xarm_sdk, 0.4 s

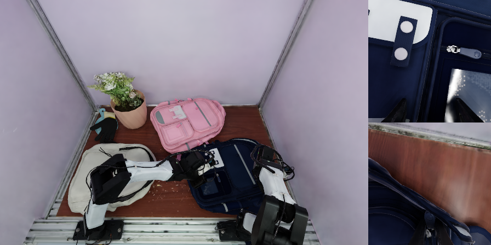R 188 -438 59, 8 -42 -90, -98 -20 1, 10. L 230 -144 46, 24 -52 -82, -92 -40 -1, 57. Camera -120 -71 876, 64 2 -77, 1 -100 -1
right.set_servo_cartesian([187.5, -437.9, 58.8, 179.3, -25.3, -78.1])
right.set_gripper_position(96)
left.set_servo_cartesian([230.2, -143.7, 46.3, -179.3, -34.7, -66.7])
left.set_gripper_position(560)

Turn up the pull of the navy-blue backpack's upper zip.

right.set_servo_cartesian([185.1, -432.8, 63.5, 179.3, -42.3, -78.2])
right.set_gripper_position(0)
left.set_servo_cartesian([218.7, -132.5, 21.1, -180.2, -29.9, -67.0])
left.set_gripper_position(554)
